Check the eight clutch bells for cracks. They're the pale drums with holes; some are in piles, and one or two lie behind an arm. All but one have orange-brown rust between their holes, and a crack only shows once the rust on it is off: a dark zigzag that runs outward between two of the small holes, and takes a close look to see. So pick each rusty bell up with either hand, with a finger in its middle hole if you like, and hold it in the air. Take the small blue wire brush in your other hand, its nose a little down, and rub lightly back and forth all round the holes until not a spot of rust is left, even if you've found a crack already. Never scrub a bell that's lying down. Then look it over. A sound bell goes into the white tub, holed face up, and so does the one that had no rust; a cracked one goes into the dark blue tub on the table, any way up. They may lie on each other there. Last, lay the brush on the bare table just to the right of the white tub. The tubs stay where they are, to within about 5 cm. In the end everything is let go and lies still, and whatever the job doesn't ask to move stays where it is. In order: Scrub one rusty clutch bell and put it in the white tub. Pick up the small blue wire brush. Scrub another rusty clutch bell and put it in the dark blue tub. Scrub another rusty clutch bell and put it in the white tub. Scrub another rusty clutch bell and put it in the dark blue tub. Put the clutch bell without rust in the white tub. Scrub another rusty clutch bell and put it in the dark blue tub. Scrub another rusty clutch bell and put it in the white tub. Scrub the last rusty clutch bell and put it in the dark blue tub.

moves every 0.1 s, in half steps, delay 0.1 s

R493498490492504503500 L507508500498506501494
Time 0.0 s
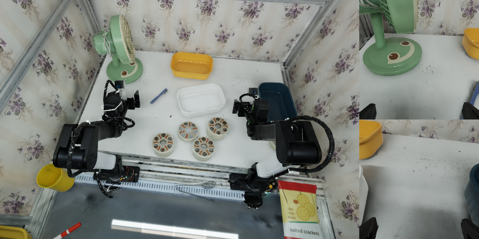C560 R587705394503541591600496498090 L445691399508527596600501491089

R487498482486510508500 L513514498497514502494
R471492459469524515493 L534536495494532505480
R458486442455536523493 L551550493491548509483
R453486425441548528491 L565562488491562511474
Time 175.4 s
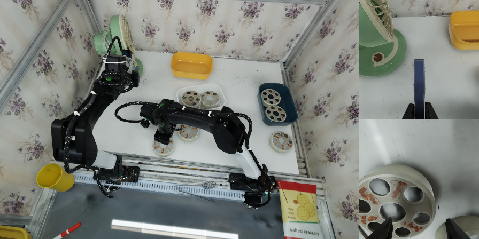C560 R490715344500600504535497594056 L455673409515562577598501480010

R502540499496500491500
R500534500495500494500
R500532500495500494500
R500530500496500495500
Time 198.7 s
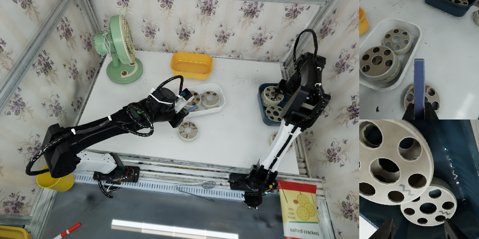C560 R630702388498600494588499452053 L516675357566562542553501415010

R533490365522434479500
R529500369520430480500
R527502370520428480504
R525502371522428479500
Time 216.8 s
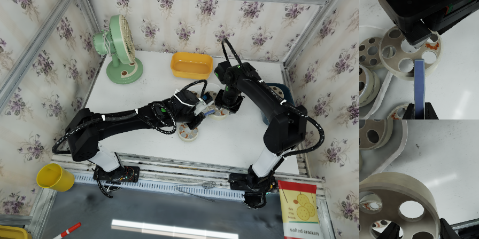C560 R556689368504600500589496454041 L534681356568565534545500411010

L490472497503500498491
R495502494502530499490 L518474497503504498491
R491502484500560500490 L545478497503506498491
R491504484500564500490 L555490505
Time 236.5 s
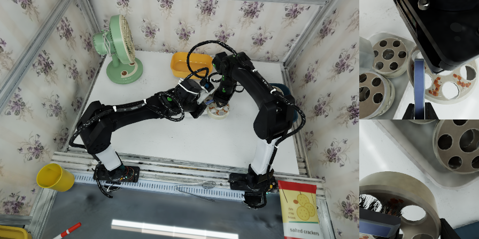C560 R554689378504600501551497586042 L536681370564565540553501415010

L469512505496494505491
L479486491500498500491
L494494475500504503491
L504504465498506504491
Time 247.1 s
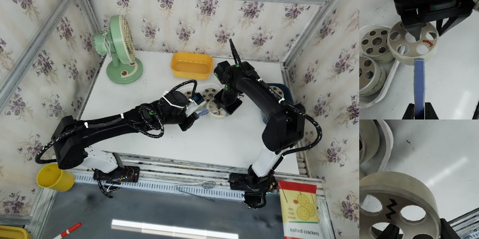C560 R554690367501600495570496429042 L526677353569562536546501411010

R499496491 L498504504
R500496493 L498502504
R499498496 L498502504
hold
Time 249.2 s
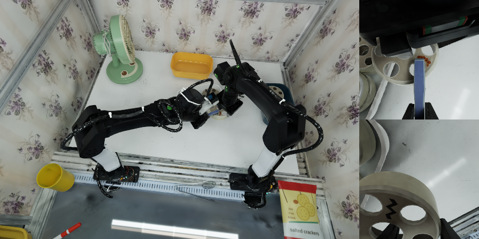C560 R556690366503600496568495427042 L538682357567567532543501410010

R490498500499500506490 L500530463496508508491
R490498503500500507490 L499506474498506501491
R488496504502498506490 L497480485502502496491
R489498505502500506490 L498486504499500498491
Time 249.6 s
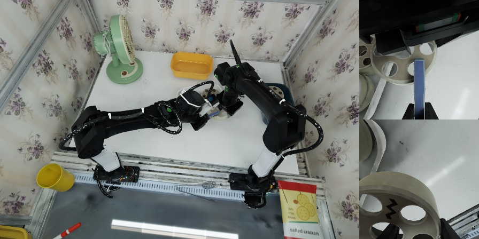C560 R556690365503600494568494427042 L538682355568566532542501409010

R495498506 L503498518498496501491
R507498510505500496490 L506516508496498505491
R511498509505500494490 L506534495494502509491
R512498506504500492490 L502534479496504508491
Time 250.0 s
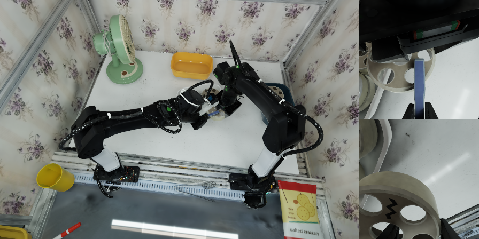C560 R553690365498600494569497428042 L538681356568566532542501409010

R511498505503500493490 L497532465494508509491
R510498503 L492522469496506508491
R508496504 L488510469496506505491
R505498504 L485490476498504501491
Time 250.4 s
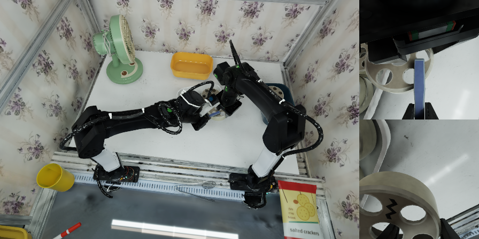C560 R554690365500600494569496428042 L539682355569565532541501409010

R504498505 L486468483502502496491
R504500502 L468470486502498496491
L449474487504496495491
L433486499502490496491
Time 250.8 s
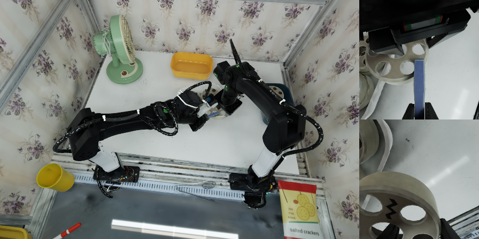C560 R554689366501600496569497428042 L536679353570564532541501409010

L427490515502486496491
L452492519502488496491
L477494512500494497491
L498494501
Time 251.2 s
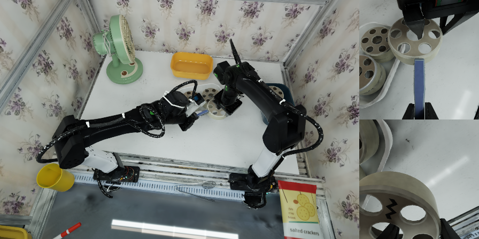C560 R554689366501600496569497428042 L526678354569563536546501411010

L502494499
L500494500
L500494500
L500494500
L500494500
L500494500
L500494500
L500494500
L500496500
hold
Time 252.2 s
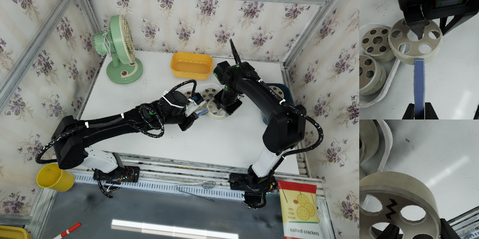C560 R554689366501600496569497428042 L526678354569563536546501411010

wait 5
R516502501
R532504504500498500490
R573506509503494500490
R609506518507490500490
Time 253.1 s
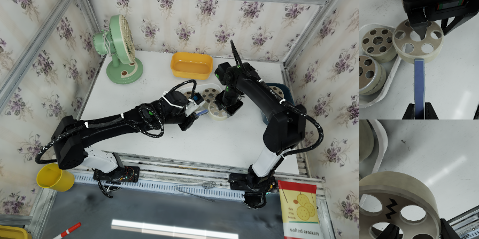C560 R557691366502600493569494428042 L526677354569563536546501411010

R637504522512486499490 L515504511502492499491
R645500526513480498490 L531508519503486498491
R646504528514474495490 L573520546507470493491
R645508531514470495490 L609528569511454487491
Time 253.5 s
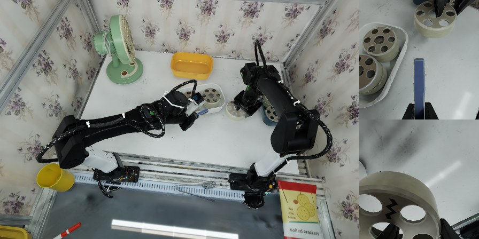C560 R579693368501600494569495428042 L527679355567563538549501413010

R647510530514470495490 L636528589515442479491
R647508530513470493490 L640520602519432474491
R648512531511470495490 L638510610521428470491
R647516537508468494490 L637506611522424469491
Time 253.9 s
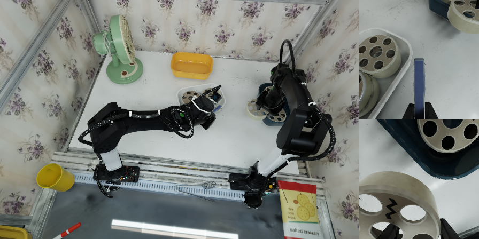C560 R604695369503600498574496433042 L548688366558560555567503426010

R645516544509470496490 L632512607521424470491
R643510548513470493490 L622526602519424474491
R609512542514474495490 L594546590514434482491
R577518536511478495490 L567568580509444491491
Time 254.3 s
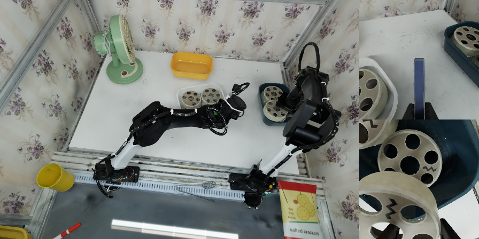C560 R628699372505600500579496439042 L574690384545545577588495452010

R537518528509484499490 L530580559506460501491
R514512527507488500490 L512582541503472508491
R508504524507492500490 L493572525501482512491
R506502523508496501490 L491554519500486510491
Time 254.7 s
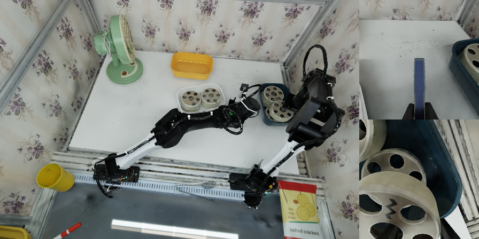C560 R635702373506600501583495445042 L584698392534541585594492466010

R504502519508498501490 L486538515501490509491
R503502518507500503490 L487528512502490506491
R501502519507500503490 L487530509502492506491
R500502517505500504490 L487530507502492506491
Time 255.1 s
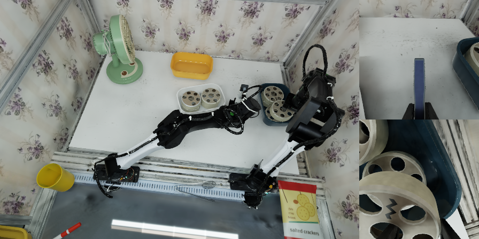C560 R635702373507600502584495446042 L584700394532542585595492468010

R499502516 L487530507500492507491
R501498514 L487530507500492507491
R501494512 L489530505500494507491
R501492509 L492524503500496507491
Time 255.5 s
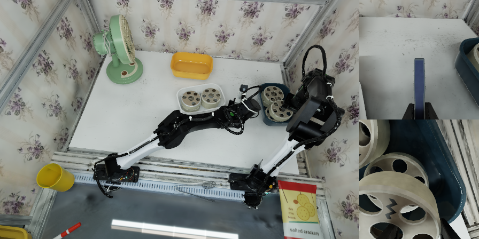C560 R635703374506600503584497446042 L583701394530542586595493470010

R501494504 L495512504
hold
L501494502
L503492500
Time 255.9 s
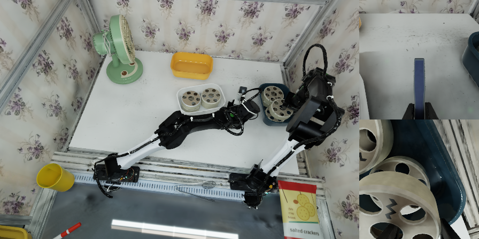C560 R635703376506600504584498446042 L582704394527542586596496472010

L502494499
hold
hold
hold
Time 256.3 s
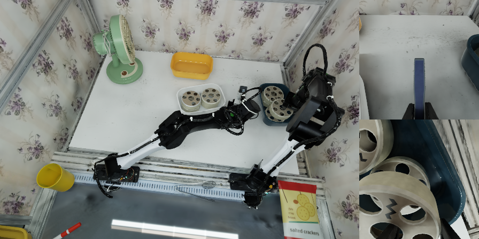C560 R635703376506600504584498446042 L582703395528542586596495472010

R499516498496500501490
R500530500491500504490
R502546499487500507490 L500506500
R503556500486500508490 L500508500
R500550497487500507490 L500518500
R502538499491500504490 L500530497498500504491
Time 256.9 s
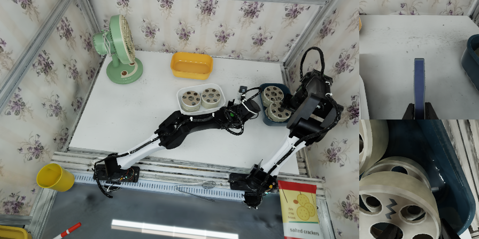C560 R635709376502600499584498446042 L582703395528542586596495472010

R503522500494500502490 L502540499
R502514503 L502548499497500507491
R502510499497500500514 L502550499497500507491
R500510497496500501511 L502542499
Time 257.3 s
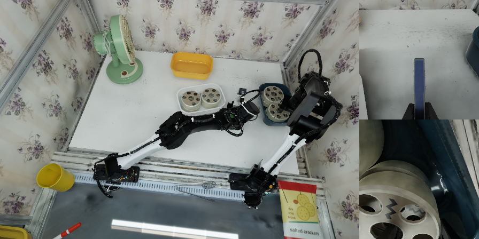C560 R636712377501600497584497447042 L582709395526544586596498472010

R499510496496500501510 L502534499498502504491
R497516490494500502500 L504530499
R493522480490500503500 L504536499500502503491
R493522480490500503500 L504542499498500504491
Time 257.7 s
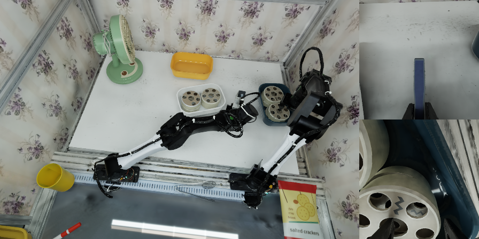C560 R637710379502600500584498446052 L582714395525545586596500472010

R493508480490500503500 L504540499
R494492482490500503500 L504532499
R492450479491500501500 L503522498500502503491
R493410480494500502500 L504518499
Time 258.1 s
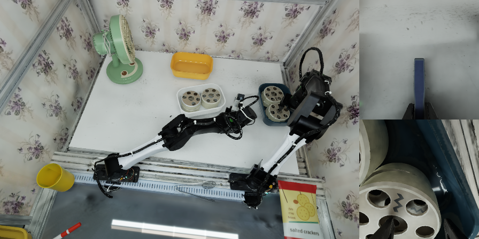C560 R636709378501600498584498446052 L581720395524547585596502472010

R472392454 L504518499
R448390421 L506520498
R425404392491502501500 L506516498
R414422384491500501500 L506514498
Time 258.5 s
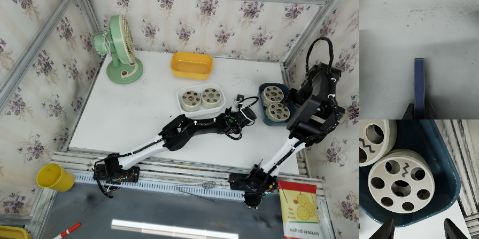C560 R633694373502600500584498446052 L581721395524547585596503472010

R422448398490500503500 L506514498
R435464414490500503500 L504514499
R456478438490502503500 L503514498
R469486453491502501500 L503514498
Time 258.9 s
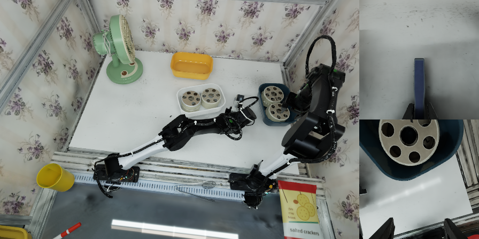C560 R622684359501600500585499447052 L582721395524546585596502472010

R481496470491502501500 L503514498
R486500478493500500500 L502514496
R491502484 L502514496
R492502486 L499514496
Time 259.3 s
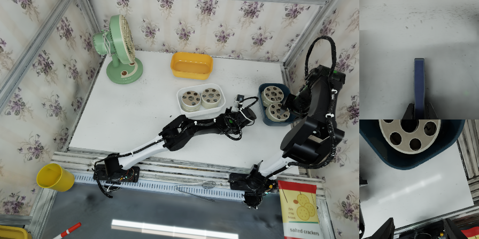C560 R620682356501600498584498446052 L582721395524545586596501472010

R492500486 L499512496
R492500486 L499512496
R493500487 L499512496
R499500491 L499512496
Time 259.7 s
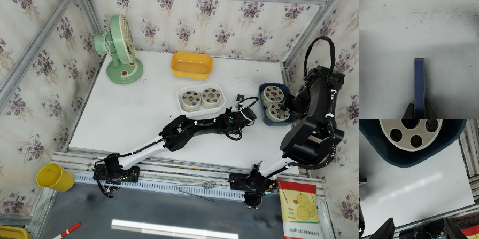C560 R619683355500600497584498447052 L582721395524545586596501472010

R501500494 L499512496
L499512496
L499512496
L499512496
